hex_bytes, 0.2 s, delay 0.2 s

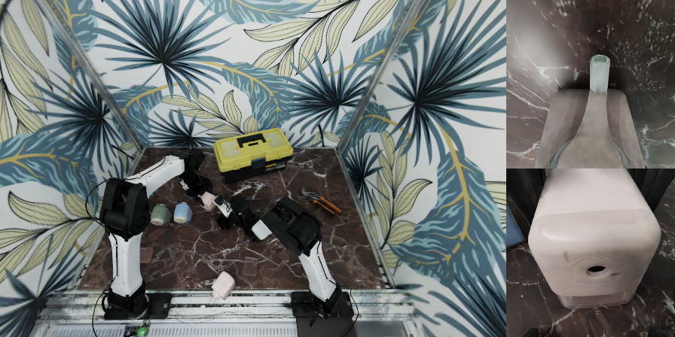R -141 789 383, -75 45 49, 55 0 83, 72. L -197 743 419, 27 95 -13, 49 -2 87, 53. Camera 801, 1 78 62, 100 -1 0

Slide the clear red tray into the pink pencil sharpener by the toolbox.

7FF7FF8078057F77FE667800800800800800800DCF
